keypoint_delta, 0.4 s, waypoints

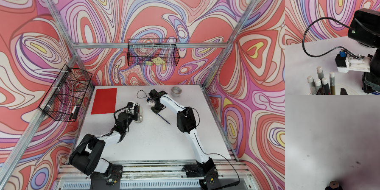R 114 891 517, -3 100 3, 72 0 69, 7. L -48 731 465, 44 15 88, 90 -10 -43, 16. Camera 904, -1 78 62, 100 1 0

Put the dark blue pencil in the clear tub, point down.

R501472495504500505494500495 L481451462495498502503497498
